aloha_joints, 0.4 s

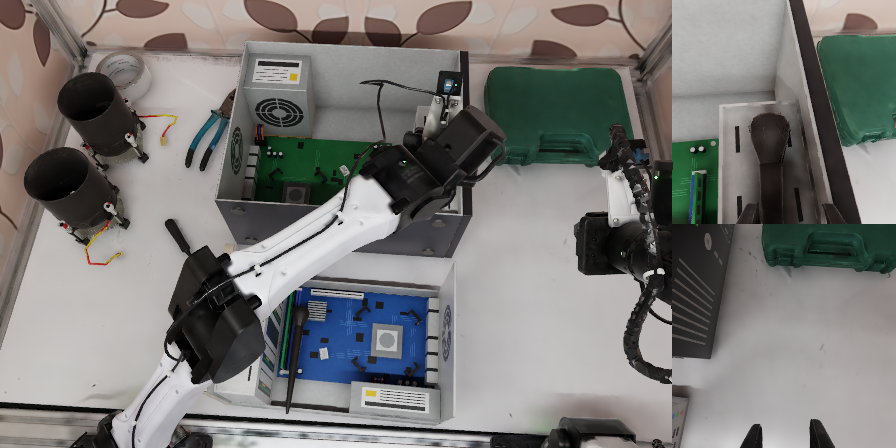R joints -2 60 66 -61 -2 -3, 267 -307 229, 57 3 -82, 4 -100 -1, 24. L joints -54 135 129 -41 -26 -33, 430 -142 180, 73 -24 -64, -22 -97 12, 31. Camera -3 1 857, 41 2 -91, 0 -100 -2
[-0.942, 2.352, 2.257, -0.712, -0.459, -0.573, 0.33, -0.026, 1.050, 1.144, -1.057, -0.041, -0.056, 0.26]

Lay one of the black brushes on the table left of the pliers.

[-0.928, 2.365, 2.219, -0.665, -0.462, -0.550, 0.35, -0.026, 1.050, 1.144, -1.057, -0.041, -0.056, 0.26]
